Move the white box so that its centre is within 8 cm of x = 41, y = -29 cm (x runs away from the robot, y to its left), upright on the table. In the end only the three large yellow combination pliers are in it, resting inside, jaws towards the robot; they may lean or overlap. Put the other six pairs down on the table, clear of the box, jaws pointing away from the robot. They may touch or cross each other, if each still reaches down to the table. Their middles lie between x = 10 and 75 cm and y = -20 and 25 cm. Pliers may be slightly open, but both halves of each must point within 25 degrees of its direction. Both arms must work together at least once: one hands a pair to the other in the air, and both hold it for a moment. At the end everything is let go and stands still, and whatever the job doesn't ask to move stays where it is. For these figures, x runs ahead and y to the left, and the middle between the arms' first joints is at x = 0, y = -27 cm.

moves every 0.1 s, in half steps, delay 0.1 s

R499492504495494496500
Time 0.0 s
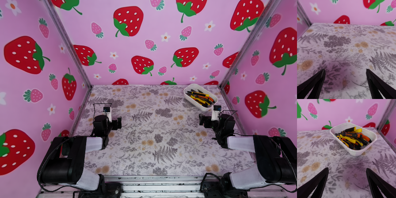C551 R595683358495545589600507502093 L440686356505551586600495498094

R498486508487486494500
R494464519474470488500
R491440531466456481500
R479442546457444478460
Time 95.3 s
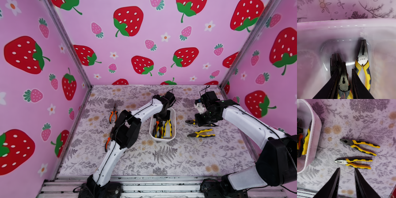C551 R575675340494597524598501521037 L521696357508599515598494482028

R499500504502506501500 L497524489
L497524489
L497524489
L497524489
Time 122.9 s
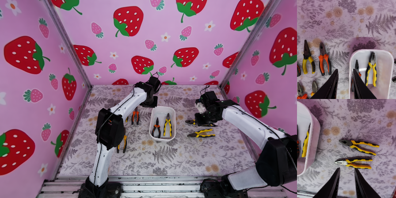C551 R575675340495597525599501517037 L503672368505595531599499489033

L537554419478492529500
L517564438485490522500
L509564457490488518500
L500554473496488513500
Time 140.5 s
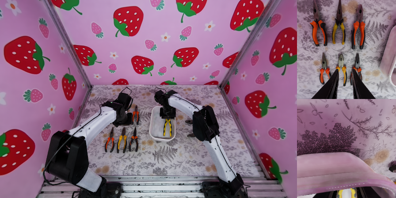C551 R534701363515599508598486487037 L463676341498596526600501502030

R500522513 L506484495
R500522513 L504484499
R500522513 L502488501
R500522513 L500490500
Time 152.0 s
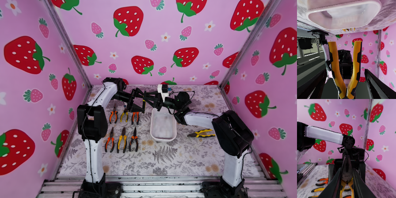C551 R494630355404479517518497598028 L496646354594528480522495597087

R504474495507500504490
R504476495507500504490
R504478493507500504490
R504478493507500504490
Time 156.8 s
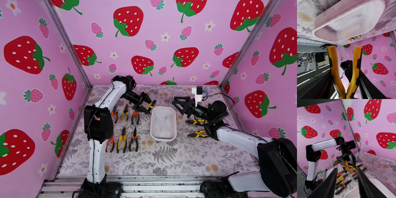C551 R532628346411487543534544583049 L504653349580553472545480587054

R547646489380526490500 L510566501554546554490
R549650484380528490500 L506562502552546554490
R548652479380532490500 L505562506552548556490
R548646475383534491500 L499562510552548556490
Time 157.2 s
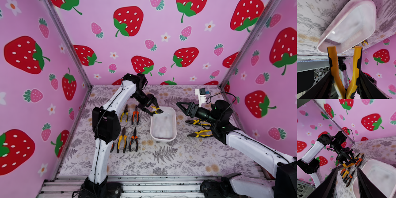C551 R538634346416505555542570558049 L509658348562573473565471571054

R549634471388536490500 L499562516554550556490
R550628467392538490500 L495562522554550556490
R551628463395540488500 L496560528556550557490
R551628457397544487500 L498558535558550556490
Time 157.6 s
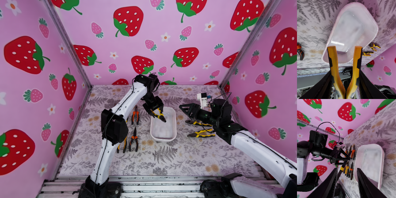C551 R545645345429534562550586511049 L513664347536592482587474543054

R553630451398546485500 L500558540560550556490
R554628448400548484500 L504558547563550555490
R546622447409540484500 L503556551556542549490
R538616445419534485500 L499550552550534543490
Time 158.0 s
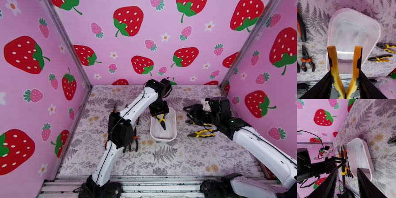C551 R552652344445557561551581470049 L517670347513599498598488515054

R525600447436520489500 L492532552541522529490
R515582450452510492500 L487522550531512522490
R509568457463504493500 L484512543524506516490
R506560460468502494500 L488504538521504513490
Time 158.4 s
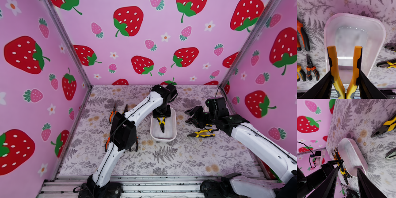C551 R555659343453569555548572451049 L517675349503600507600497504054

R503556463470500495500 L489504536519504512490
R503554463470498497500 L489504534519504512490
R503554463470498497500 L490504532519504512490
R503554463471498497500 L490504532518504510490
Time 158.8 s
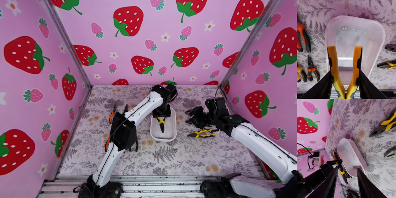C551 R555659342455570555548571449049 L517675349503600508600497503054

R502554465471498497500 L490504532518504510490
R502554465471498497500 L491504531518504510490
R503556463471498497500 L491504531517502512490
R503554463472498496500 L489504530517502512490
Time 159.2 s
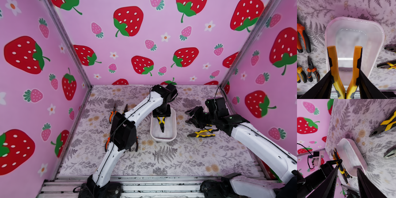C551 R555659342455570555548571449049 L517675350503600509600497503054

R503554463472496496500 L489504530517502512490
R502556465472496496500 L489504528517502512490
R500556465471496497500 L489504528515502511490
R500554465471496497500 L489504528515502511490
R500554465472496496500 L489504528515502511490
R500554465472496496500 L489504528517502512490
R500554465471496497500 L489504528515502511490
R501554463471496497500 L492504527516502509490
R501554463472496496500 L492504525514502509490
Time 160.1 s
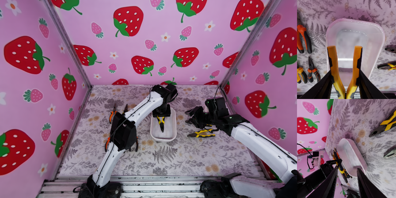C551 R555659342455570555548571449049 L517675350502599510600498503054

R501554463472496496500 L492504525514502509490
R503554463471496497500 L491504522514502510490
R500554465471496497500 L491504522514502510490
R500554465472496496500 L491504522514502510490
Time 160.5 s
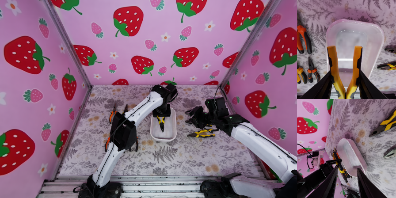C551 R555659342455570555548571449049 L517675350502599511600498503054

R505560462466502494500 L491516522512504508490
R511566459461508492500 L493530523514504509490
R521582454446520485500 L494560519512506508490
R531596449433532481500 L499574518513508506490
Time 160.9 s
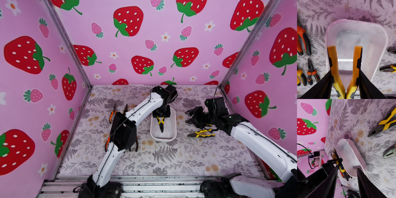C551 R556660342457572554547569445049 L517679351500599511600500502054

R541606442424540474500 L504572522516510503490
R550614434419546471500 L510564528520510498490
R555616425418550466500 L513552531522508496490
R558614422419552463500 L511548531521506498490
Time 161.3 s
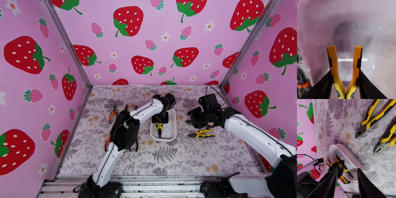C551 R559667343472586543540551424049 L515694350498600509600502498054

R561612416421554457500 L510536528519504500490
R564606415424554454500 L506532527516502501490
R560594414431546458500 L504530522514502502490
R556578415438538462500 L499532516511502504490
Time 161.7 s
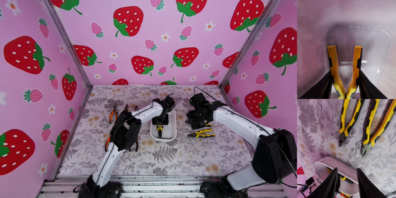C551 R564679341494597525524526406049 L517699351501599513600499497054

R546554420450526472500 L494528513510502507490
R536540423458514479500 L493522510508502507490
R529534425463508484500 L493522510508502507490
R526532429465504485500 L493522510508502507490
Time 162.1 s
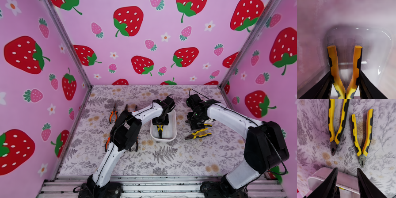C551 R567683340504599516514516402049 L518700352502599514600499497054

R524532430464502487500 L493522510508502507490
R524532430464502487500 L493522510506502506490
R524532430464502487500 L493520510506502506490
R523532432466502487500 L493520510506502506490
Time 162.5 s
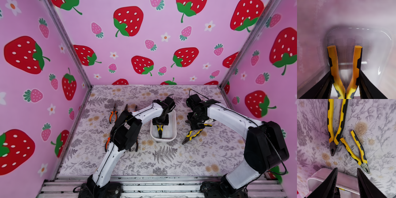C551 R567683340504599516513515402049 L518700352501599514600499497054

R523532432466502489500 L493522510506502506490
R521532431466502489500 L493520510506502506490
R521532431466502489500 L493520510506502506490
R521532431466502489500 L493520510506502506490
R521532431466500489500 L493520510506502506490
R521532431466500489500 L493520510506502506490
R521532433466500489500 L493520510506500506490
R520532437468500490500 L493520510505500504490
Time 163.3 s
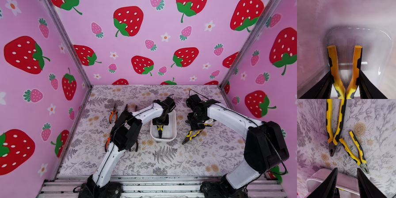C551 R567683339505599515513514402049 L518701352501599515600500496054

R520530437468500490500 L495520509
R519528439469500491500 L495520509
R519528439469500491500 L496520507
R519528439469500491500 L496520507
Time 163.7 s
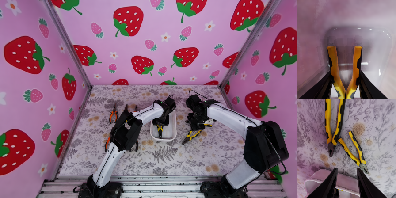C551 R567684338505599514513513402049 L518701352500599516600501496054

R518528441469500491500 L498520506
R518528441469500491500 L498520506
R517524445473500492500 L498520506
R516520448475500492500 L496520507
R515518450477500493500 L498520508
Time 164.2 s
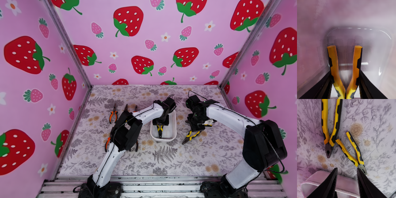C551 R568685337506599511513511401049 L518701352500599516600501496054

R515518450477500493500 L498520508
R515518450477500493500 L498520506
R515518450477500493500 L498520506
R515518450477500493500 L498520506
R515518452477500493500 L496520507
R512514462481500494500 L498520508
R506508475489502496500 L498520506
